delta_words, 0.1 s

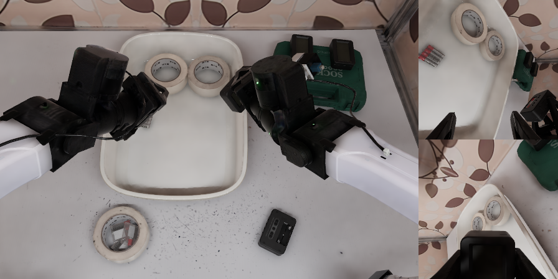R 98 531 403, -19 54 82, 59 73 -34, 55. L -91 538 360, 38 69 62, 69 -66 31, 65. Camera 729, 3 88 47, 100 -4 0

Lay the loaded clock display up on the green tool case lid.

R right 58 down 38 away 35 tipnear 11 ccw 13 tipright 25 close 25 L left 22 down 45 away 11 tipnear 11 cw 13 tipleft 20 close 1
